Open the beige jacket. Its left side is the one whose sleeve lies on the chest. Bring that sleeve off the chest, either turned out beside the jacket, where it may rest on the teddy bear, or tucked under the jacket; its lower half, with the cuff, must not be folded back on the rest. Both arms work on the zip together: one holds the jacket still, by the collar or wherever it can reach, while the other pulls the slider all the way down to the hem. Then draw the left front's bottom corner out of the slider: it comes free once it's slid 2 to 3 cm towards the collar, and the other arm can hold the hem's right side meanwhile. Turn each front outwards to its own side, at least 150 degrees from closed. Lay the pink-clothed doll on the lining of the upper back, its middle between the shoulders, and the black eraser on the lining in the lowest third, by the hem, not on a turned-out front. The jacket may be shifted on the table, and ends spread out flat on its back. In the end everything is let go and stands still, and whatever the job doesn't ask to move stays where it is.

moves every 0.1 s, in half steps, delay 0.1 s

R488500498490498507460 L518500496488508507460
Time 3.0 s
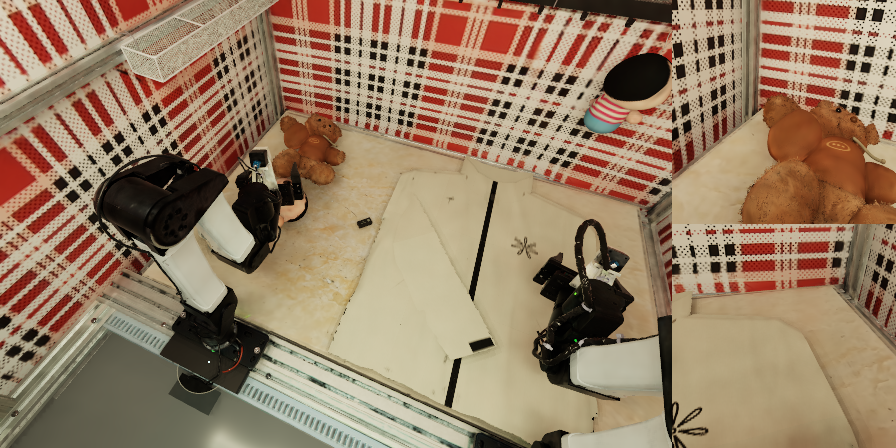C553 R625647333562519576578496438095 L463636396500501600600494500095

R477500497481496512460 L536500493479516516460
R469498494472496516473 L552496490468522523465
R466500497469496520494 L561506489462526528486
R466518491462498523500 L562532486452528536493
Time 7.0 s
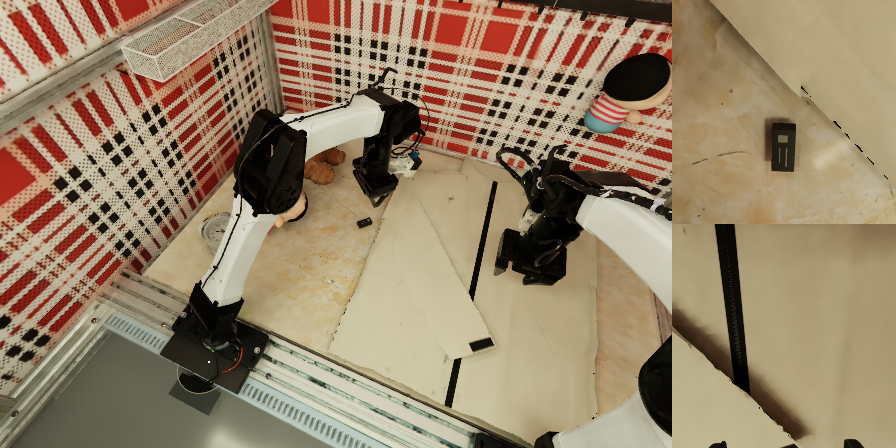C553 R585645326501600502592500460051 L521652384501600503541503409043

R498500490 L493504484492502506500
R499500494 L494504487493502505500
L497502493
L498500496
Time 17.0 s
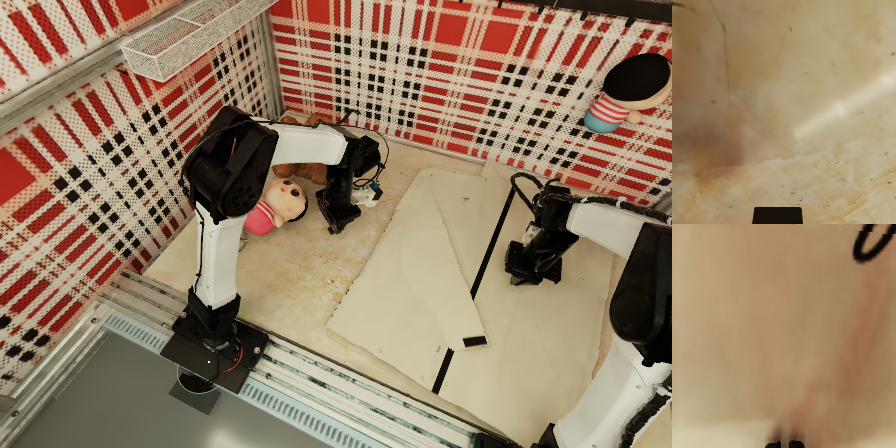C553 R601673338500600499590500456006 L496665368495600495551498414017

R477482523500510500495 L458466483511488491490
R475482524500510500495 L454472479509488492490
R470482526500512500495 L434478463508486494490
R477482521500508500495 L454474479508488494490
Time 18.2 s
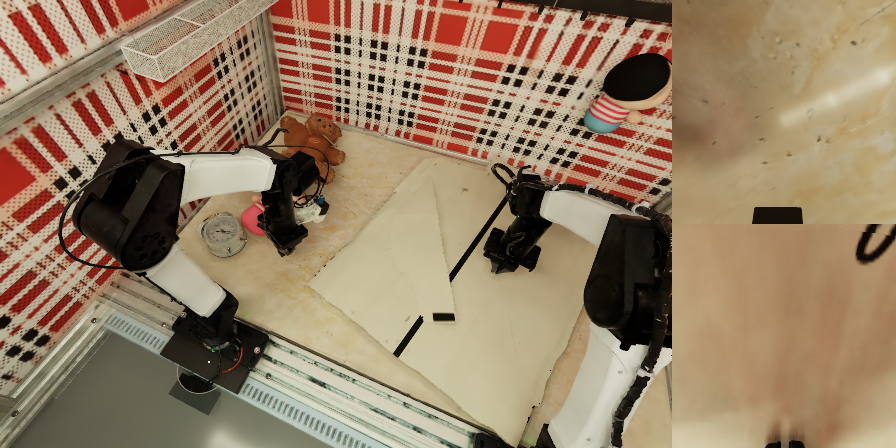C553 R593673346500600498583499444006 L469663353498600498564499423017

R474482520502518499495 L457504475504496498490
R474482516502522499495 L464526477
R475482513502520499495 L468528481
R474482505501524502495 L486526497507500497490
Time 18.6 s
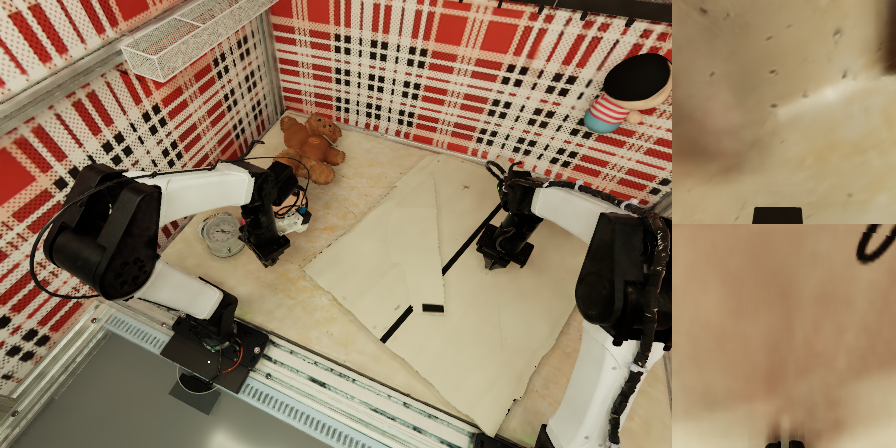C553 R590673348500600499579499438006 L461666347497600496567499426017

R475484498501526502495 L502522514511502495490
R474484491499528503495 L507524516511502495490
R479484492499522503495 L506516515509500496490
R481482482498524501495 L506512515507500497490
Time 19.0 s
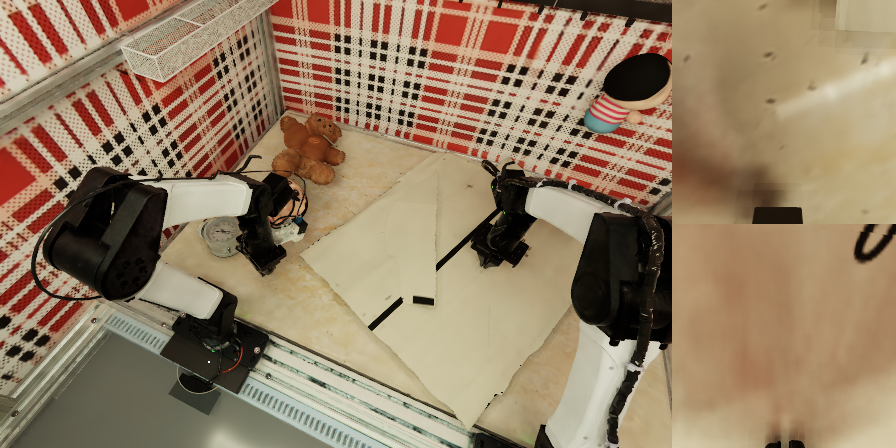C553 R587673349500600500573500432006 L459672346498600496566499425017

R482482473496526502495 L505510515507500497490
R480484469496528502495 L503512512505500498490
R481482467495524502495 L502508510505500498490
R480482463493524505495 L504500509505500498490
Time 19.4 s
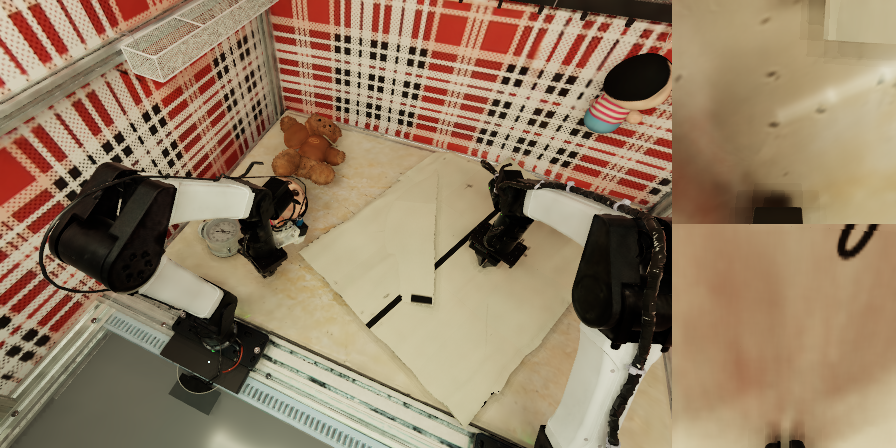C553 R587673350502600503570500428007 L459675346498600497566499425017

R477482458492526506495 L505494511505500498490
R475484452490528507495 L504492509
R471484449488526507495 L503492507
R473484448486522508494 L502492505
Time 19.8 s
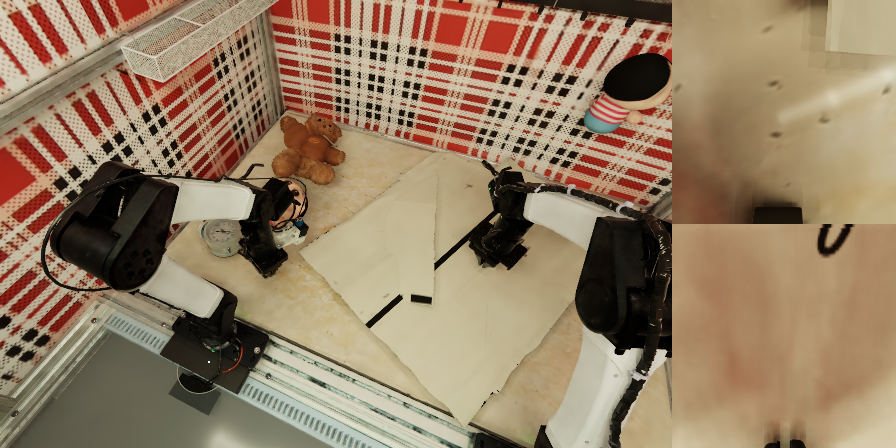C553 R587673350504600507565503424007 L459676347499600498566499425017

R473484448482518510494 L502492505
R473484448482516510494 L502492505
R473484448482514510494 L502492505
R473484448481514511494 L502494505
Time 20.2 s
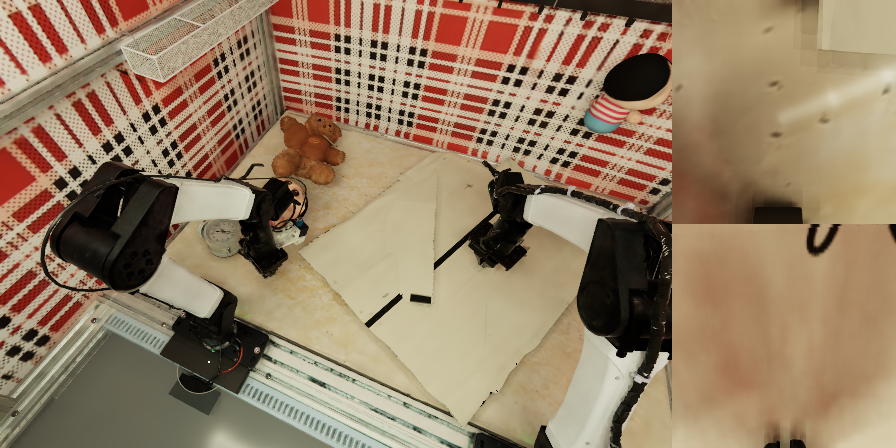C553 R587672350504600508563503423007 L460675347499600498566499425017

R473484448481514511494 L502494504
R473484448481512511494 L501496502
R473484448481512511494 L501496502
R475484448481512511494
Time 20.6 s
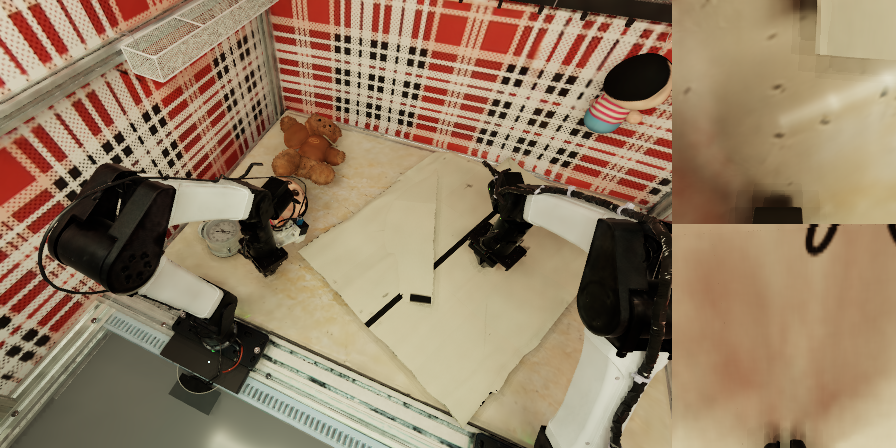C553 R587672350504600508563503422007 L460675347499600499566500425017

R475484448481512511494
R473484448481512511494
R473484448481512511494
R475484448481512511494
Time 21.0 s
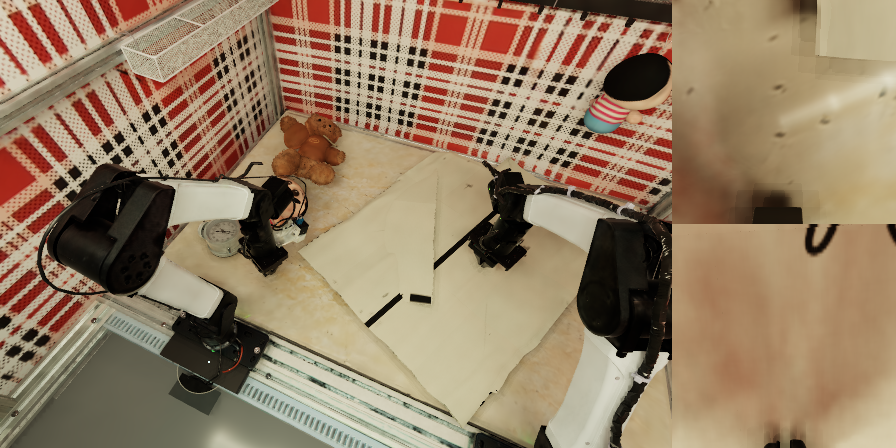C553 R587672350504600508563503422007 L460675347499600499566500425017

R475484448481512511494
R475484448481512511494
R469484459480504509494 L500498500500500500520
R465486469480496509494 L500496500500500500520
R462486477480486509494 L501494502500500500516
R461488486480478509494 L501494502
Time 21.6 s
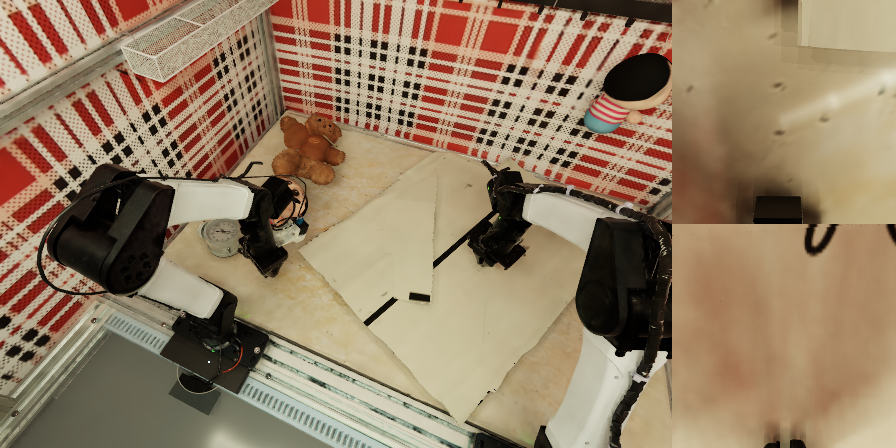C553 R586672350504600506562502422007 L460674347499600499566500425036

R457486492484470507494 L500470500
R459486496486466508494 L499452498
R462486497488468507494 L499448498
R466486493491474508495 L497454493
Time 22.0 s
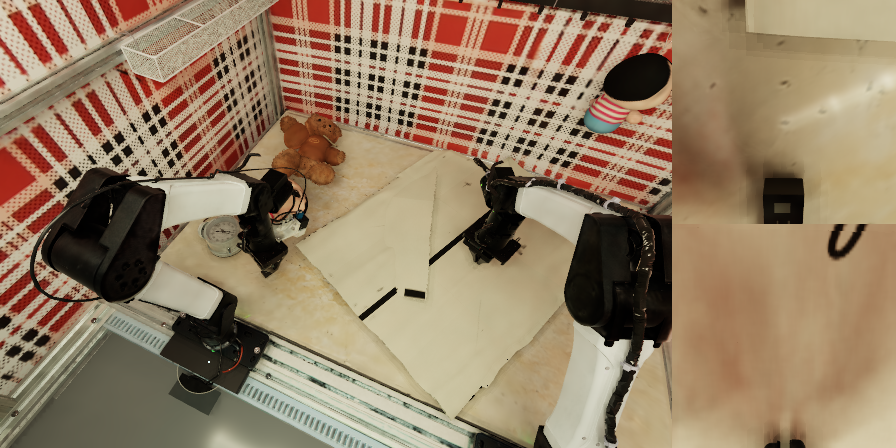C553 R584673352504600503568499427007 L461668350501600502566501425036

R469486489492480508495 L493466484493500505500
R471486489492484508495 L493470484493500505500
R471486489492484508495 L494472487
R471486489492484508495 L495476489
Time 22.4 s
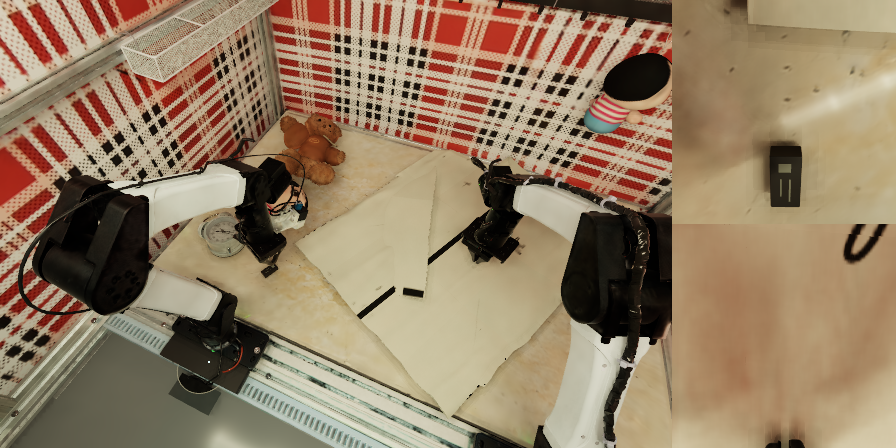C553 R584673352503600502569499428006 L460663349500600501566501425036

R473486488494486507495 L496480491
R475486487494488507495 L497482493
R477488486494490507495 L498482495
R480490485494494507496 L498482495
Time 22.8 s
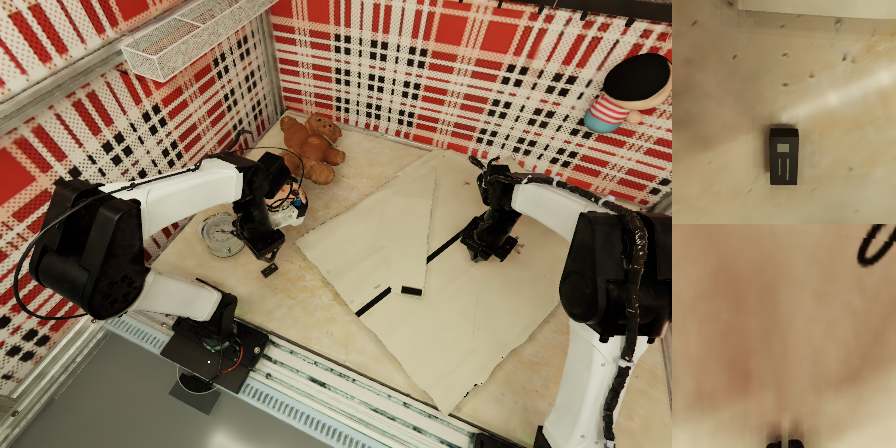C553 R583672353503600502572499431006 L460659348499600500566500425036

R482492484494496507496 L498488495
R484494483494498507496 L499494494
R484494483494498507496 L500498496
R484494483494498507496
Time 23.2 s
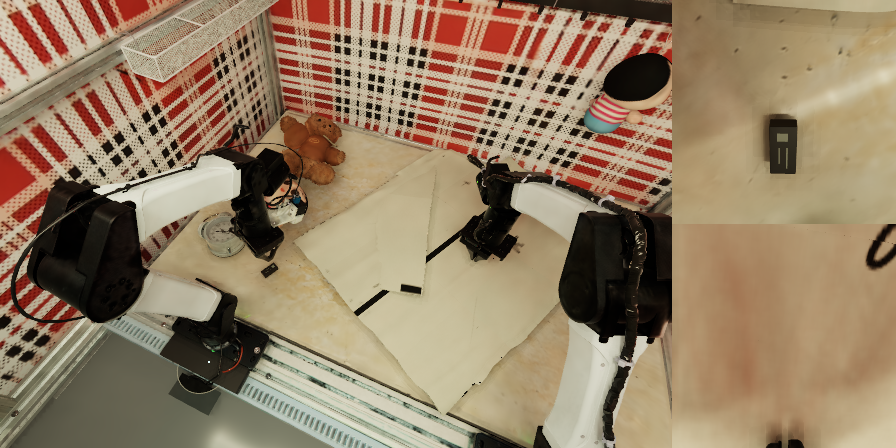C553 R583672353503600502574499432006 L460657348499600500566500425036

R484494483494500507496
R484494483494500507496
R484494483494500507496
R484494483494500507496
R484494483494500507496
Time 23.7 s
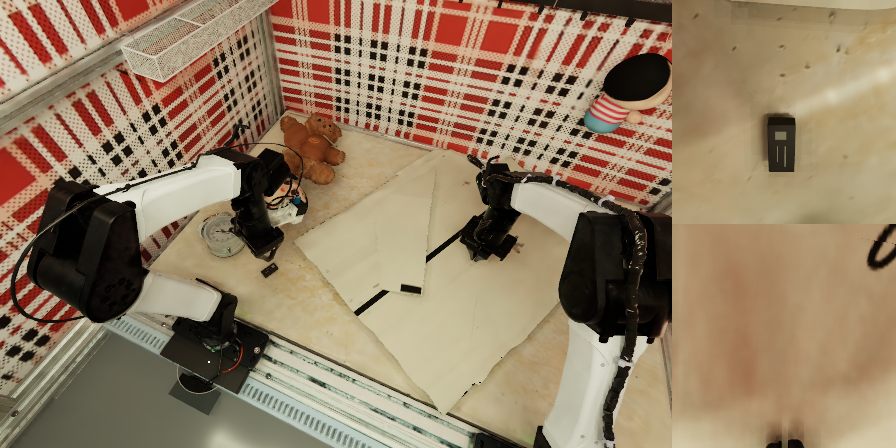C553 R583672353503600502574499433006 L460657348499600499566500425036

R484494483494500507496
R484494483494500507496
R485494487503500516540 L528500505500500500464
R486492489512500527540 L558496512500502500464
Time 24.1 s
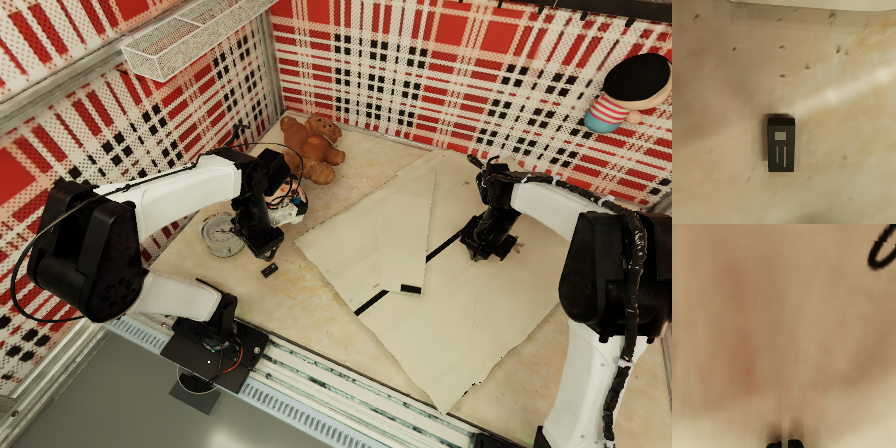C553 R582672353502600502574499433011 L460657348499600500566500425026

R491492493516500528540 L562498512500502500484
R511482519531504526517 L568498516
R517484530536506528511 L573498518
R523486527534506522500 L567498519501496497500
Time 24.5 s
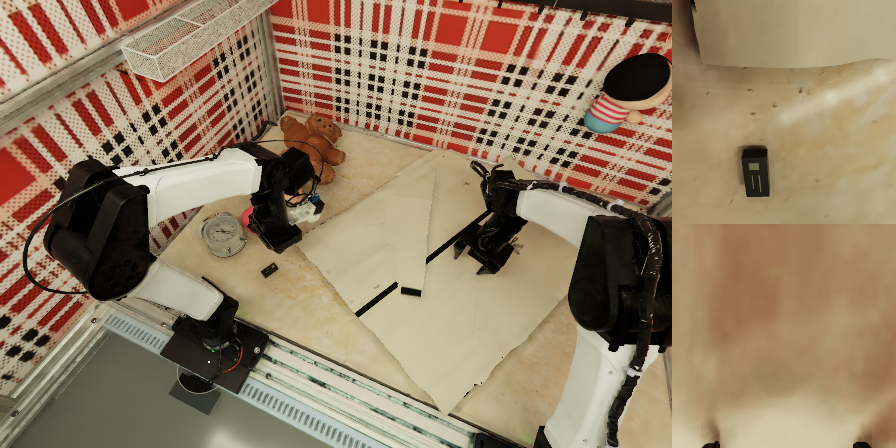C553 R578672349487599504575513435058 L470656349498600499563501423000

R524488529536506523500 L572500519
R525490533539506524500 L573500518
R525492533536506522500 L566502517
R523476533538506523500 L573502518499498498500
